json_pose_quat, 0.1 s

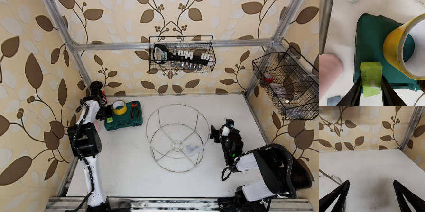R 359 -314 116, 96 -13 -23, -14 -99 -4, 93. L 539 341 80, 32 -7 -95, 18 -98 13, 35. Camera -107 42 879, 66 -3 -75, -9 -100 -4
{"right": {"position": [0.359, -0.314, 0.116], "rotation": [0.030, 0.782, -0.066, 0.618], "gripper": 0.093}, "left": {"position": [0.539, 0.341, 0.080], "rotation": [0.051, 0.982, 0.099, 0.155], "gripper": 0.035}}

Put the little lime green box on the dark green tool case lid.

{"left": {"position": [0.540, 0.341, 0.081], "gripper": 0.051}}
